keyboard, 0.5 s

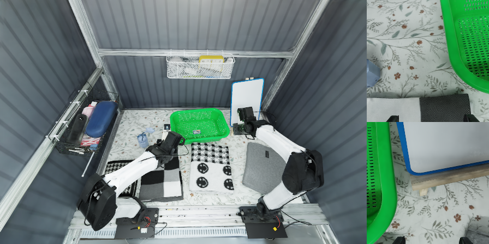R 343 709 556, 12 80 59, 99 -15 0, 43. L -86 700 456, -11 64 76, 99 9 7, 50. Camera 864, 1 76 65, 100 -1 0

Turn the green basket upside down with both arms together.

R> a23 f3 w14 k7 q2 l3 x1 L> d34 f5 w36 k12 q3 j2 x1
